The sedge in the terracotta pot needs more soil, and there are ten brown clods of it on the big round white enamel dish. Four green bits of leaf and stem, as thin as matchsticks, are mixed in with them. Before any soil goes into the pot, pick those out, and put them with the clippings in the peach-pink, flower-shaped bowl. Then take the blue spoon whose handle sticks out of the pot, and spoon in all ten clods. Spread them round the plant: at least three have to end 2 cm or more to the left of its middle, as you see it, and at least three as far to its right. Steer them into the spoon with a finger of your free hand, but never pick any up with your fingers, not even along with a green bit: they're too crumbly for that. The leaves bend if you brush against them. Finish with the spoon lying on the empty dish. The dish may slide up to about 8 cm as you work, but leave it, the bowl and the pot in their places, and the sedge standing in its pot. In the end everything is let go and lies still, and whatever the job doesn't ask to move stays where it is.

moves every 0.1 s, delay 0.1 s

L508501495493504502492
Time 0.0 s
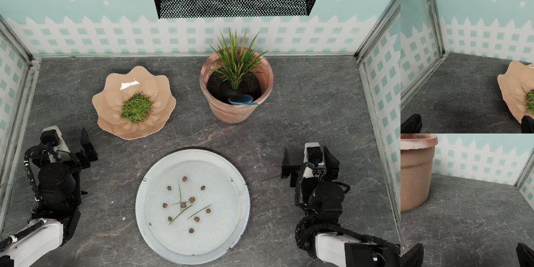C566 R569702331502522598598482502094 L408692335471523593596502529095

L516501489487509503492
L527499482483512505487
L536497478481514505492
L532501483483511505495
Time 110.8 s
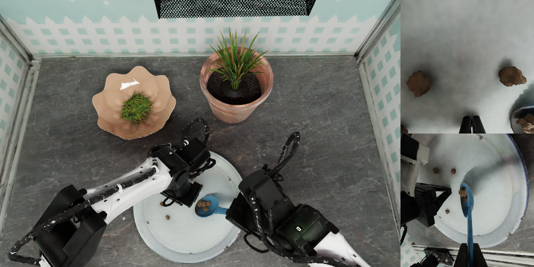C566 R516696286454586524574552457004 L487726302509599489587487453000

R502501498 L501498504
R502501498 L501498504
R502501498 L501498504
L501498504
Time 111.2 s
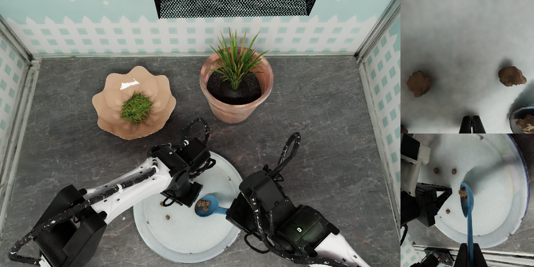C566 R516696286454585524574552458004 L487726302509599489587487453000

L501498504
L501498504
L501498504
L501498504
L501498504
R501497500 L501491504
R502493499 L501484504
R502486499 L501477504
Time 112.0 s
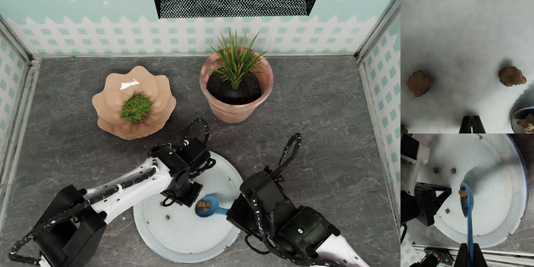C566 R516696286454585525574552458004 L487726302509599488587487453000

R502479499 L502469505503500498500
R506479510 L509471516503500498500
R512483521 L516475526504500497500
R516491526 L519482533504500498500
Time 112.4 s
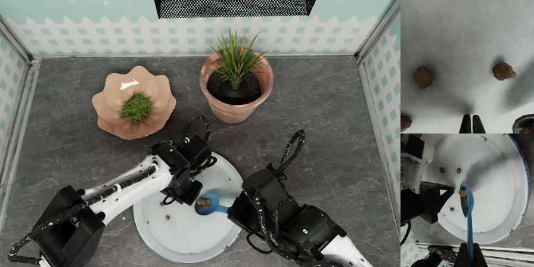C566 R518690289453584527572554457004 L489720305511599490587486452000

R515497523499497498497 L514495529
R509496517499495499497 L508501521
R504500509500494500497 L502503512
R500504503500495501497 L500502507
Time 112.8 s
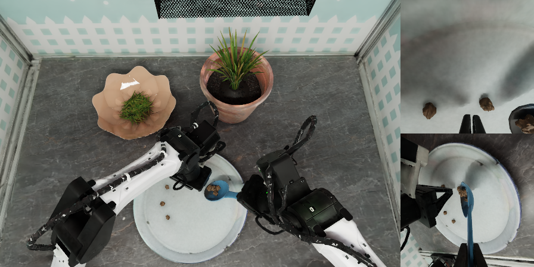C566 R523691296455585527573552455004 L494722312511599490587486453000

R498507500500495501497 L499502504
R498507499499496501497 L499501504
R498507500 L499504504
R498508501 L498506503
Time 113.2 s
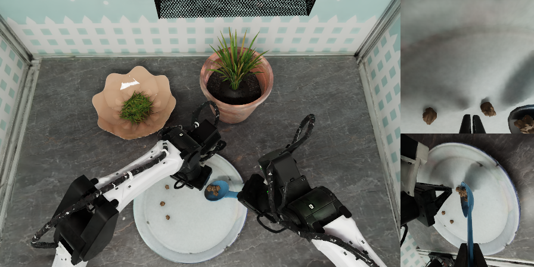C566 R523692295454585526574552457004 L494722312510599490587486453000

R498511501 L498509503
R499512500 L498510503
R499509501 L498507504
R498506501 L499504504
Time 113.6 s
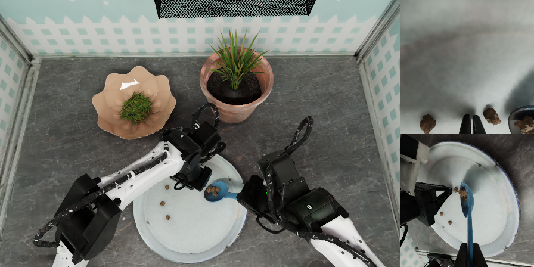C566 R523695295454585526574552457004 L494725312510599490587486453000

R498503502 L499501504
R499502501 L499500504
R499503500 L498500503
R499503500 L498500503
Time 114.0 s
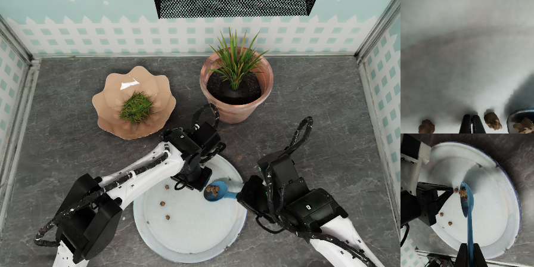C566 R522695296454585526574553458004 L494725312510599490587486452000

R499503500 L498500503
L498500502
L499500502
hold
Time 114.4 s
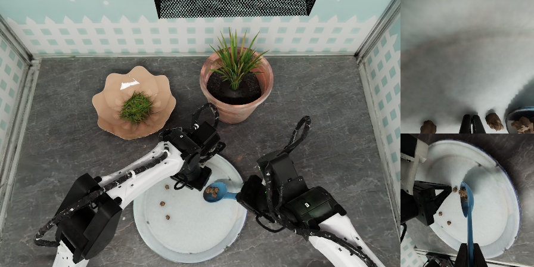C566 R522696296453585524574553458004 L494725313510599490587486452000

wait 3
R501504499 L499500501
R503508498 L498501502
R503508498 L498501502
R502505498 L498501501
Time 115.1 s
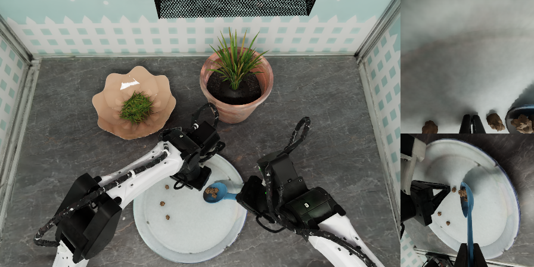C566 R522697296453585524574553458004 L493725313510599491587487452000

R502504498 L512501492
R502503498 L525501483
R502503498 L532501480
R501501498 L531496482
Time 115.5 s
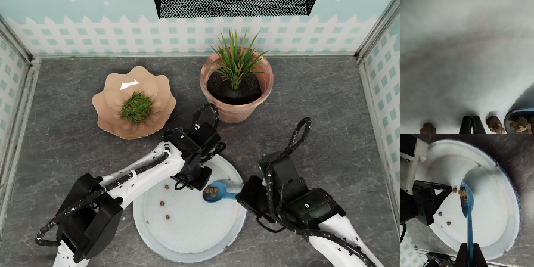C566 R522697296452584525573554458004 L496726311509599492587488452000

R500498499 L523493486
R500498499 L514489491
L513486492498499498500
L513484492
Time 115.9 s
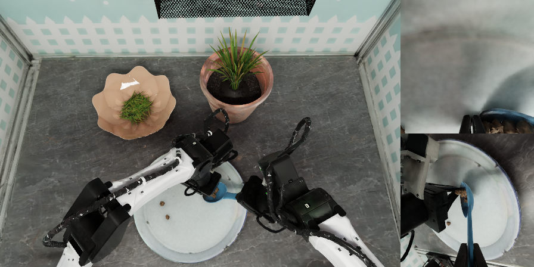C566 R522697296452584525573554458004 L500725309508599493587489452000

L511484493
R501498500 L509484493
R501498500 L508483493
R502493499 L504481496
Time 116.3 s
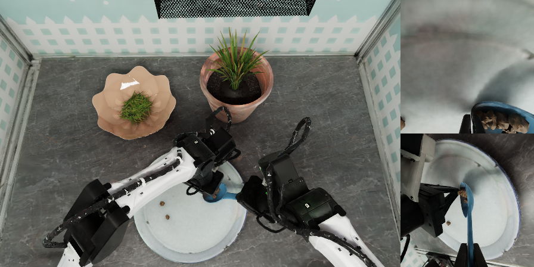C566 R522697296453585524574553458004 L501722309508599492587489452000

R502488499 L499479498
R501481499 L489478504
R500476500 L481476509499500497500
R501482497503502503497 L470474505502499497500
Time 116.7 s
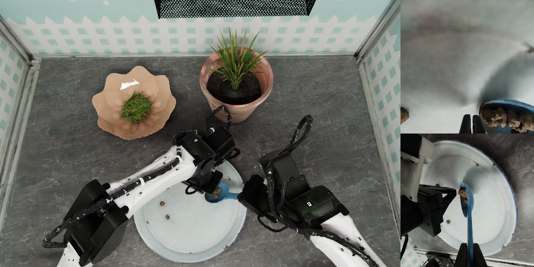C566 R523693295454586524574552457004 L498721310507599490587489452000

R503490493504504505497 L463471497504498497500
R505497490504505505497 L467470489505499497500
R505500490504506506497 L472470490507499496500
R503501493505507507497 L470474492509498496500
